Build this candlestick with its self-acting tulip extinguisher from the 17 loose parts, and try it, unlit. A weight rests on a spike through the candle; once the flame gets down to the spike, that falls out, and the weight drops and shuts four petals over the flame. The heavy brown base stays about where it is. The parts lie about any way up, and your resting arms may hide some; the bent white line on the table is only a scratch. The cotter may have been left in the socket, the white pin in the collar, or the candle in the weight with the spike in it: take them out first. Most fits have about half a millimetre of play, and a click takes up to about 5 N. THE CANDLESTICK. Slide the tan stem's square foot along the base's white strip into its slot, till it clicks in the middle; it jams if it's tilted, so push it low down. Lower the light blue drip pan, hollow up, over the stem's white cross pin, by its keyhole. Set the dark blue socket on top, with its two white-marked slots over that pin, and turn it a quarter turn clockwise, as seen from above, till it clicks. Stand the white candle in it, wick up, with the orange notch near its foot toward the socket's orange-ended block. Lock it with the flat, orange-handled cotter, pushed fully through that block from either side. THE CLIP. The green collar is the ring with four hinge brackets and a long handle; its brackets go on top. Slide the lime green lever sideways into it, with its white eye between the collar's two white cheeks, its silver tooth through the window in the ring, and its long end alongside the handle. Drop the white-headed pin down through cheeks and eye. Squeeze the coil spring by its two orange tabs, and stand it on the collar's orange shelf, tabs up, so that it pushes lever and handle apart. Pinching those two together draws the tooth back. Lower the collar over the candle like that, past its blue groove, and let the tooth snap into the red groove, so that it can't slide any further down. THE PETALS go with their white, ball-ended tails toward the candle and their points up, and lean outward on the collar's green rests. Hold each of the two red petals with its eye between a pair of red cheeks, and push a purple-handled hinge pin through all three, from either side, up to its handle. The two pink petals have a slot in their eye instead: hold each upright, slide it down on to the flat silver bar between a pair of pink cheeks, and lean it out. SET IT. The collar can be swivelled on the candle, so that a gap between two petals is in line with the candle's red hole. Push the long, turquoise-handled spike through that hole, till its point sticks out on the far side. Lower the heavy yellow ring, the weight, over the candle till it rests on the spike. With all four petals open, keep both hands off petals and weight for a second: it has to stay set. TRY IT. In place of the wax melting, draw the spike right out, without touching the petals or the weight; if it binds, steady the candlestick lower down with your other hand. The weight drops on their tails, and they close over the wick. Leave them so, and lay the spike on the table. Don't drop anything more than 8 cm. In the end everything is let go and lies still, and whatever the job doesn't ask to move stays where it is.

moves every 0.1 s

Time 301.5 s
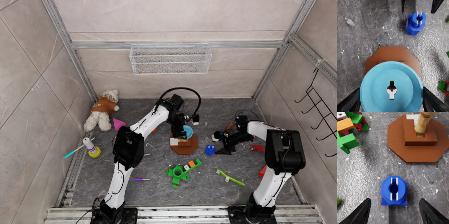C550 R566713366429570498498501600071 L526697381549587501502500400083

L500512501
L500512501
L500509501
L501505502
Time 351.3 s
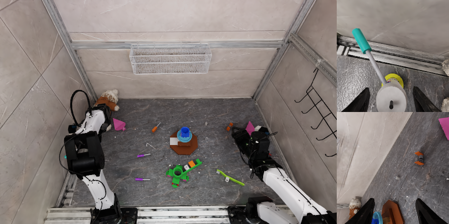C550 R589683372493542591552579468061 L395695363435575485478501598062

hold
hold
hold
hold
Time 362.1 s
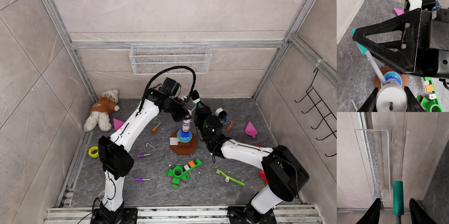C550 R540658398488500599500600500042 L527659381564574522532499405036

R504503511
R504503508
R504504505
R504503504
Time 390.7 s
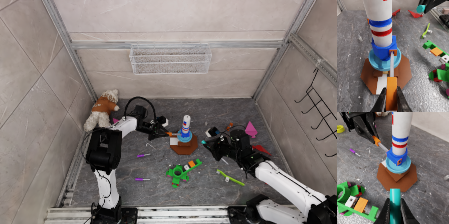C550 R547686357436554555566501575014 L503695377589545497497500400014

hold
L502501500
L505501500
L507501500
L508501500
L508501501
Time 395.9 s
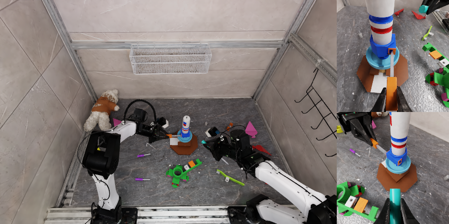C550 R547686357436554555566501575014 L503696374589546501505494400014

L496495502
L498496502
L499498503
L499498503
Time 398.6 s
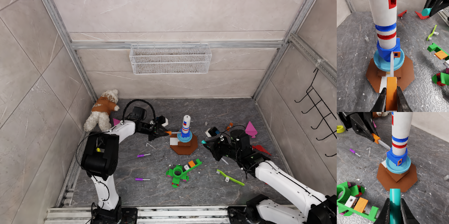C550 R547686357436554555566501575014 L503693377589545506505503400014

L502509494495501499490
L502509495496501500490
L501508495496501500490
L501507496497500501490
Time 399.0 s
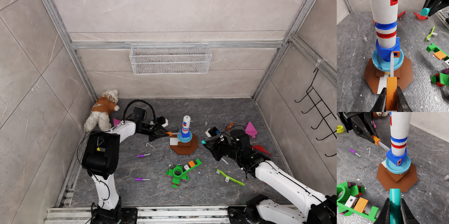C550 R547686357436554555566501575014 L503694377590544505505501400014

L501504496
L500502496
L500502497
L500501497
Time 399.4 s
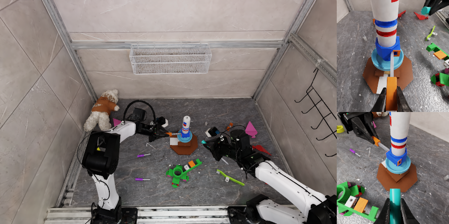C550 R547686357436554555566501575014 L503695377590544505505500400014

L501501498
L501501498
L500501498
L500501498
L500501498
hold
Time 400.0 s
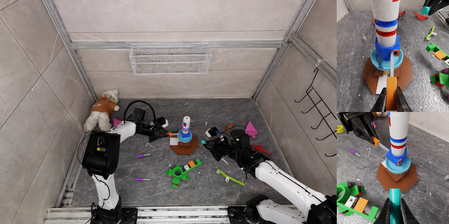C550 R547686357436554555566501575014 L503695376590544504505500400014

hold
L503500499
L506500499
L507500499
L509499500
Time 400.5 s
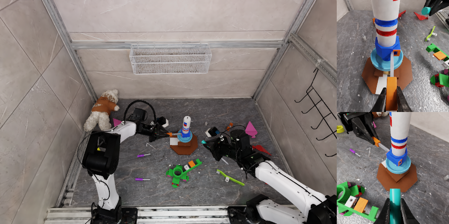C550 R547686357436554555566501575014 L503695376590544504506499400014

L511500500
L511500500
L514500500
L516500500
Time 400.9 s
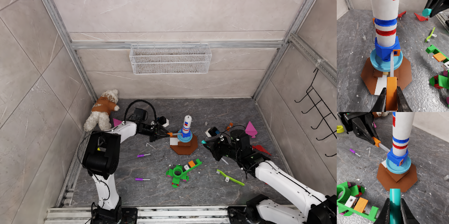C550 R547686357436554555566501575014 L504695376590544504506496400014

L516500500
L517500501503501500490
L510498510505499500490
L501497518506496500490
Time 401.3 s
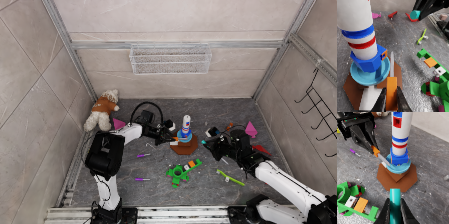C550 R547686357436554555566501575014 L511696370589545496500493400014

L500496522507495500490
L501496523507495499490
L502496522507495499490
L504495521507496499490
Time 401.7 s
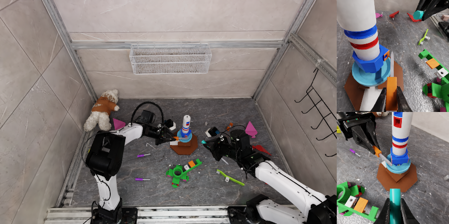C550 R547686357436554555566501575014 L512697371589545497501492400014

L505495521508496499490
L504495521508496499490
L505494522508496499490
L505494522508496499490
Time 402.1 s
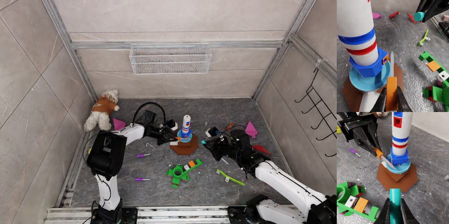C550 R547686357436554555566501575014 L515697371589545497501492400014

L504494522508496499490
L505493523508496499490
L506492523508496499490
L506491524509496498490
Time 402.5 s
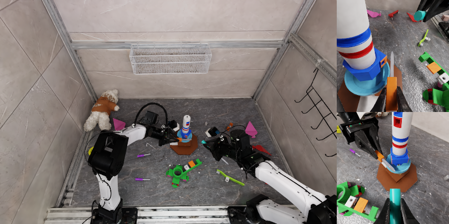C550 R547686357436554555566501575014 L517698370589546496501491400014

L504490525509496498490
L501488526510495498490
L499488526510495498490
L499488525510496498490
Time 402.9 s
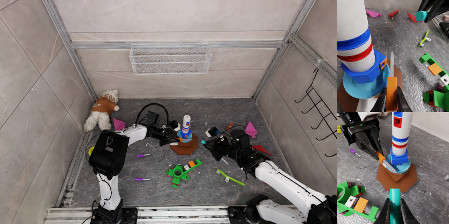C550 R547686357436554555566501575014 L517698370589546497501491400014

L499488524510496498490
L499489522509496498490
L499493516506497499490
L499495513505498499490
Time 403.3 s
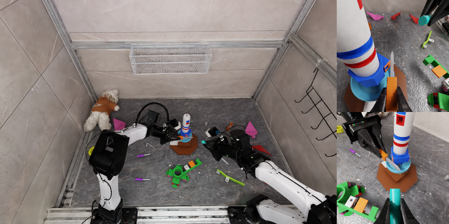C550 R547686357436554555566501575014 L518697372589545499502494400014

L499495513505498499490
L498495512505498499490
L498495512505497500490
L498495511505497500490
L498495511505497500490
L493495510505497500490
L488495509505497500490
L483495508505497500490
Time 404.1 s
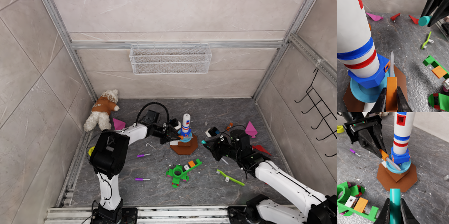C550 R547686357436554555566501575014 L518697373590544498501494400014

L479495507505497500490
L476496505504497500490
L474497504504497501490
L472497502504496502490
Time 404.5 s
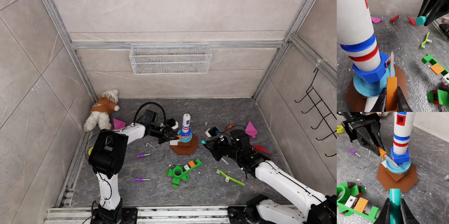C550 R547686357436554555566501575014 L515696373591542497499495400014

L472498501503496503490
L472498500503496503490
L473498499503496503490
L478498498503496503490
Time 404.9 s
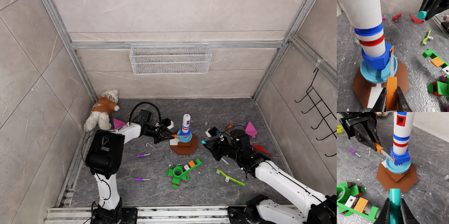C550 R547686357436554555566501575014 L509696374591542501502496400013

L481498495502498503490
L486497492
L486497490
L486497489499496501490
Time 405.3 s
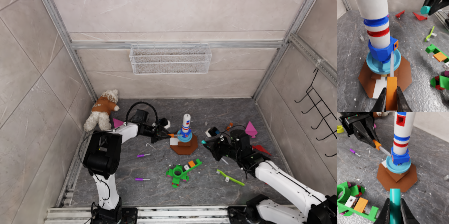C550 R547686357436554555566501575014 L505697376590544504505499400013

L488496486497492501490
L492495483495486500490
L497495483493482499490
L500495486493487498490
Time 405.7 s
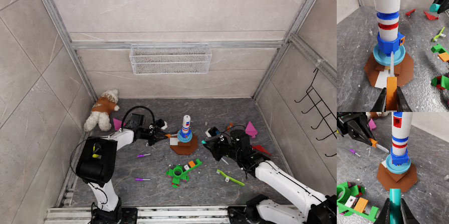C550 R547686357436554555566501575014 L501696375588546516519499402013

L501496490494493498490
L504497490496498498490
L504500485495501499490
L504502482495502499490
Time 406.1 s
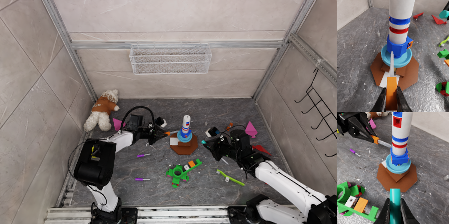C550 R547686357436554555566501575014 L500695377586545524528498404013

L504502480495503499490
L504502483496503499490
L503499488497503499490
L502500492498502499490
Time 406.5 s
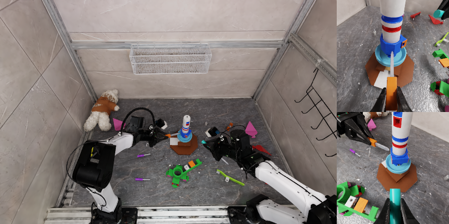C550 R547686357436554555566501575014 L501695374587545522527496404014

L501501494
L501500495
L501499497
hold
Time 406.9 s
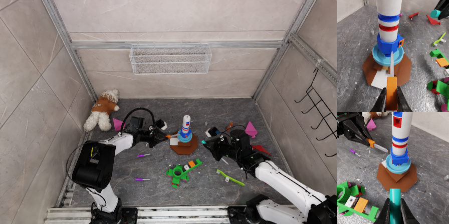C550 R547686357436554555566501575014 L501696372587545520526494404014

hold
hold
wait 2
R488500495502496498490 L485501505501501501490
R475500491504491497490 L471500510501501502490
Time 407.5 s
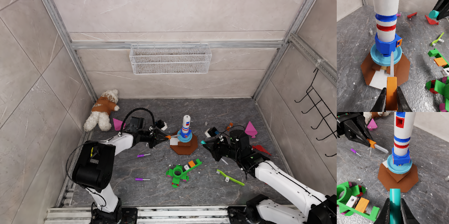C550 R545686356435554554564501577014 L500696371587545519524493403014

R470499490505489496490 L465500512501502502490
R470498493507489495490 L459498517503502503490
R471495496509490495490 L460503513502504503490
R468494495511489495490 L459508510500505503490
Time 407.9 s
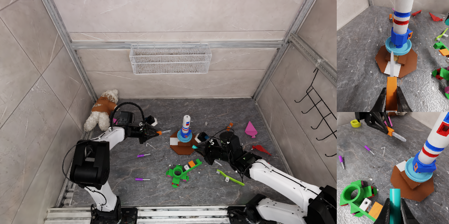C550 R534687351430555545552497585014 L487693377586546522525498403014

R479495499509493496490 L471511504498505502490
R478495499509493496490 L470510503498505502490
R475494498509491496490 L467508504498505502490
R468495495510488495490 L461507508499506502490
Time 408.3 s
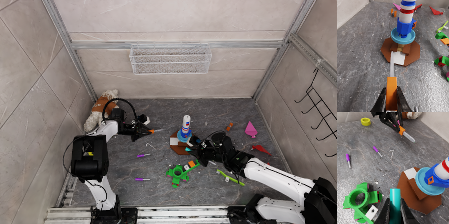C550 R525687348427555540542490590014 L477693381585548520523500403014

R477496498508492496490 L468507505499504501490
R477499500507491496490 L469508502498505501490
R473502500507490496490 L467508500496505500490
R467504500506487496490 L465507504497505500490
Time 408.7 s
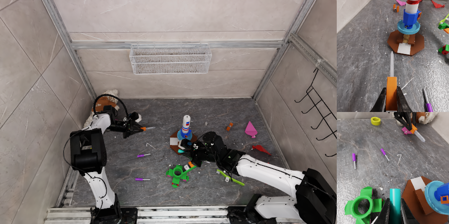C550 R516688346425556534531485594014 L466693385584550519520503402014

R464510500504484496490 L473507500496503500490
R463514503502483496490 L486507494495503499490
R468513503501484497490 L497507492495503498490
R467516501499482497490 L501508494495503498490
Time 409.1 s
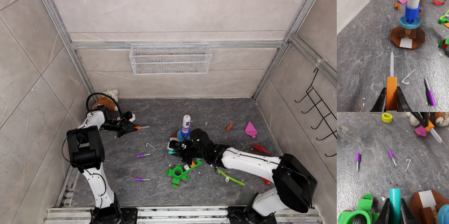C550 R506693348424560523517484597014 L460693385584551519519504402014

R466518500498480497490 L501508496495502498490
R469517499497482497490 L501508498495501498490
R470523496496481496490 L501506498496501499490
R471526494495480495490 L500503499
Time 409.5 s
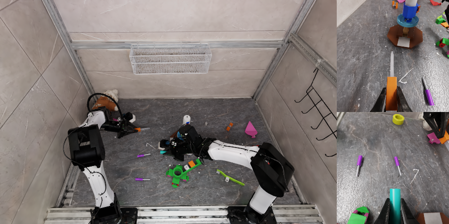C550 R494697351422562510501485599014 L460695384585550516518500402014

R474524495495482495490
R474527494494481494490
R473529492493480493490
R476527492493481494490
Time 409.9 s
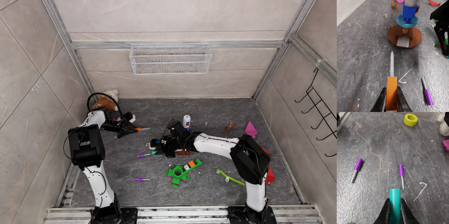C550 R483703353423564496484488598014 L460695384585550515518500402014

R477530491492481493490
R481531489491481493490
R481528490491482493490
R491524486492486493490
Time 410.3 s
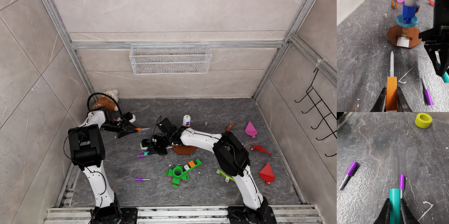C550 R473709355427566482469492595014 L460695384585550515518499402014

R499525484492489493490
R501524484493490494490
R500524488494492496490
R500524489494493496490
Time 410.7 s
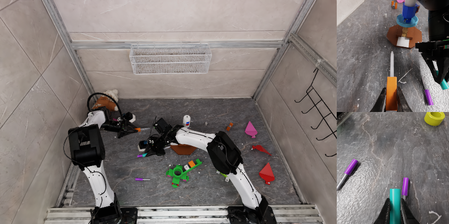C550 R471713355430568476463495593014 L460695384585550515518499402014

R502522488494494496490
R500518489494494496490
R500517489495494497490
R500517490495494497490
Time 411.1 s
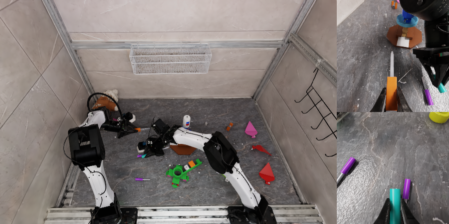C550 R470716355432568473460496591014 L460695384585550515518499402014

R502518489494495496490
R503516489494495496490
R505514488494496496490
R505512488495497497490
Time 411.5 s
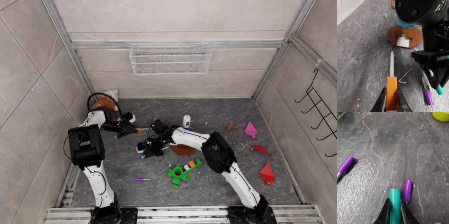C550 R469718355433568471458497591014 L460695384585550515518499402014

R505511489495497497490
R505511489495497497490
R505511489495497497490
R505510491496498498490
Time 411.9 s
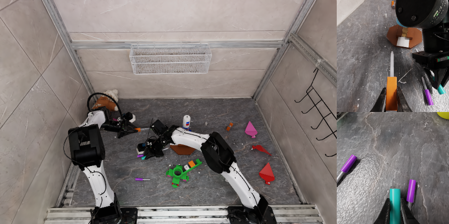C550 R469719353434569469457499590014 L460695384585550515518499402014

R503506494497499498490
R502503497
R502502498
R501502499
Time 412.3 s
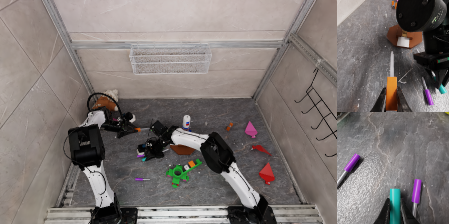C550 R470720352435569467456502590014 L460695384585550515518500402014

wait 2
R500504500
R500507500
R500508500
R500510500
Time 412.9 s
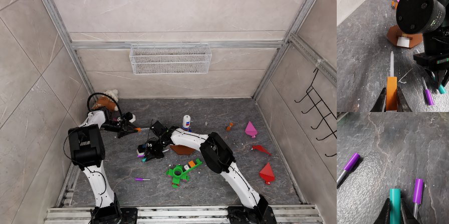C550 R470721352436569467456502590014 L460695384585550515518500402014

R500511500
R500510500
R500508500
R500505500
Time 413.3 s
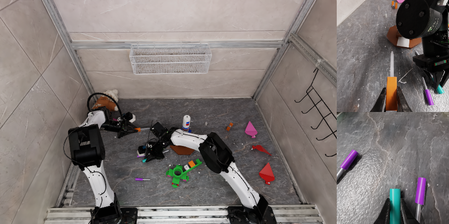C550 R470724352436569466456503590014 L460695384585550515518500402014

R500503501
R500503501
R500502500
R500502500
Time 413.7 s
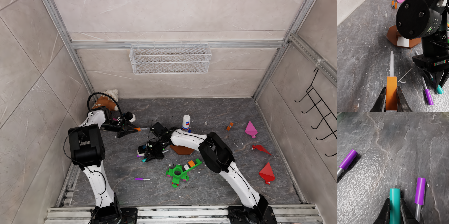C550 R470724352435569467456502590014 L460695384585550515518500402014

R501502500
R501502500
R501502500
R501502500500501499518
R501502500500501499518
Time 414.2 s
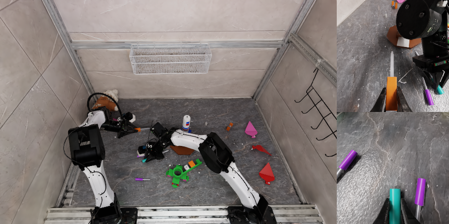C550 R470724352435568467456502590016 L460695384585550515518500402014

R501502500500500499515
hold
R502501500
hold
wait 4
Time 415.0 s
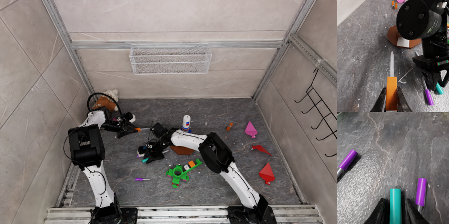C550 R470724351435568466456502590030 L460695384585550515518500402014

hold
hold
hold
hold
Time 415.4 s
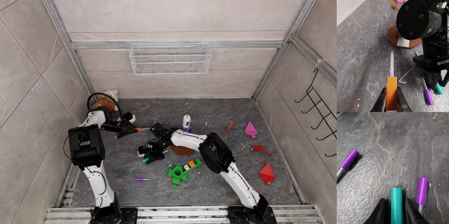C550 R470724351436569466456503590030 L460695384585550515518500402014

R504493505 L501500500
R509484508500501501500 L501500499
R515471506502503501500
R519459501504504501500
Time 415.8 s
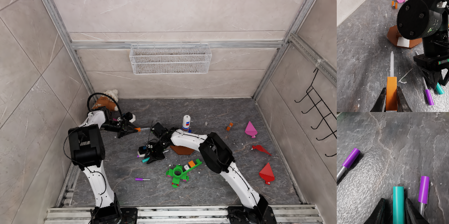C550 R472724350437570466456504590030 L460695384585550515518500402014

R521452501505505501500
R519442499508506504507 L512499496499501499490
R518440497510508506507 L523499494499503499490
R522443492510509506500 L533498492499505498490
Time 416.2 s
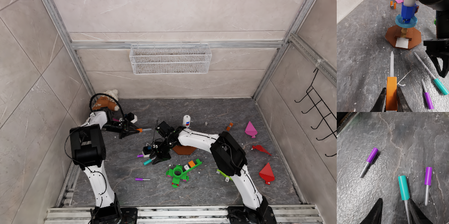C550 R481713346438573471460502591037 L464697383586550513516498401014

R511454498509508507500 L525494494501504499490
R511455502506508511505 L525490495502504498490
R515456502504508514505 L528488494502504498490
R524454497501508516500 L535487492502506498490
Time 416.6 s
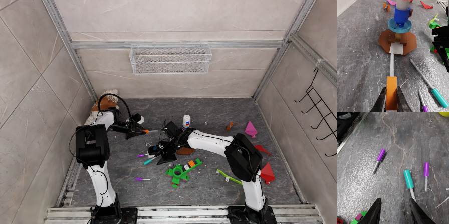C550 R488706343435573477465498594041 L473698381587549507510496401014

R515454502502506515500 L529487493503505499490
R514449506503506519505 L530487493503505498490
R518451505502506521505 L531487493502504498490
R526455500500506520500 L534487493502505498490
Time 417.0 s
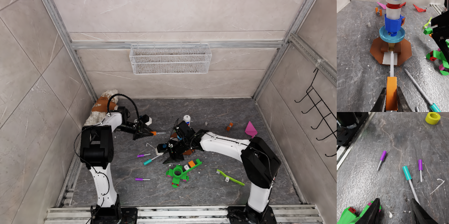C550 R496699343427566483473495596045 L483697379588547500503495400014

R528453509502508522505 L538490494503505498490
R527452516505509523505 L538492495503504498490
R528456519505509522500 L534495497503502498490
R530461522505508520500 L522492501504500499490
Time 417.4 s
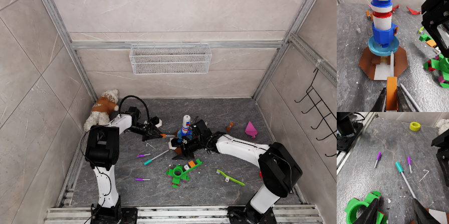C550 R507692348417556492485492599049 L496698376589546494497493400014

R530464523506506519500 L510490504504499499490
R533468522506505518500 L502488505505498499490
R522471513506502515500 L500488503504499499490
R523471510507501515508 L499488502504499499490
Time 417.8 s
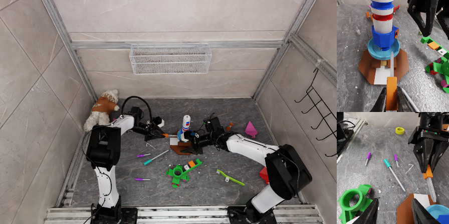C550 R517689355412548500496491600051 L498698377589546495497494400014

R527471510508501515508 L498488502504499500490
R535471512508502516505 L499489501504499500490
R527473510509501513500 L500494501
R523474512509499514505 L500499500
